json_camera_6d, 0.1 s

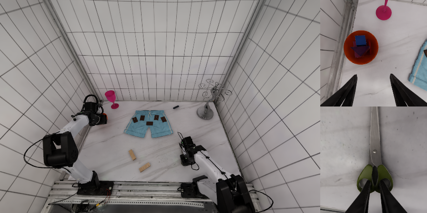R 177 368 830, -2 56 83, 97 -18 15, 20. L -446 114 938, -8 23 97, 98 -13 11, 68. Camera 880, -1 -67 -74
{"right": {"position": [0.177, 0.368, 0.830], "rotation": [-0.233, -0.811, 0.536, 0.972, -0.181, 0.150], "gripper": 0.020}, "left": {"position": [-0.446, 0.114, 0.938], "rotation": [-0.153, -0.964, 0.217, 0.985, -0.131, 0.114], "gripper": 0.068}}

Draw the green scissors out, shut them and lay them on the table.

{"right": {"position": [0.176, 0.366, 0.830], "rotation": [-0.231, -0.819, 0.525, 0.972, -0.174, 0.157], "gripper": 0.000}, "left": {"position": [-0.446, 0.114, 0.938], "rotation": [-0.155, -0.964, 0.218, 0.985, -0.132, 0.115], "gripper": 0.068}}
